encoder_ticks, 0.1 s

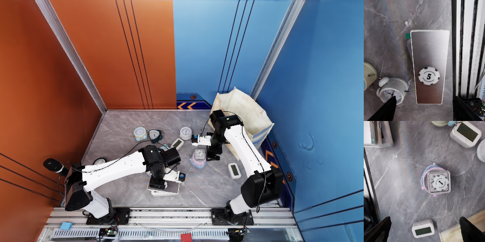R joints 15 89 87 -83 -14 -68, 263 -192 210, 3 26 -97, 99 -11 0, 93. L joints -63 93 81 -74 1 37, 136 38 154, 1 -5 -100, -99 16 -2, 72. Camera -120 -59 901, 65 0 -76, 0 -100 0
2222,3056,3037,1103,1889,1272,93,1332,3106,2967,1201,2055,2465,72

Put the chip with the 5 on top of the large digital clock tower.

2222,3056,3037,1103,1889,1272,94,1428,2984,2953,1159,2144,2561,94
